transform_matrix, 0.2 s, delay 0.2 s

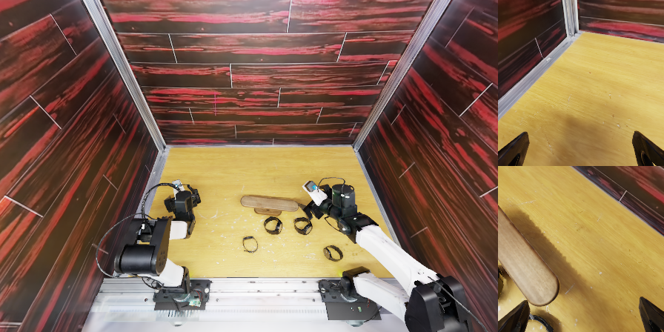R 313 -188 154, 72 40 -57, 62 -74 26, 96. L 369 367 85, 82 41 -40, 43 -90 -4, 96. Camera -107 56 889, 62 0 -78, 0 -100 0
right matrix: 0.317 0.617 0.720 0.313 0.541 -0.741 0.397 -0.188 0.779 0.264 -0.569 0.154; gripper: 0.096
left matrix: 0.380 0.427 0.821 0.369 0.134 -0.903 0.408 0.367 0.915 -0.045 -0.400 0.085; gripper: 0.096

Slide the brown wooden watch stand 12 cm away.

right matrix: 0.202 0.841 0.502 0.303 0.773 -0.452 0.446 -0.120 0.601 0.298 -0.741 0.158
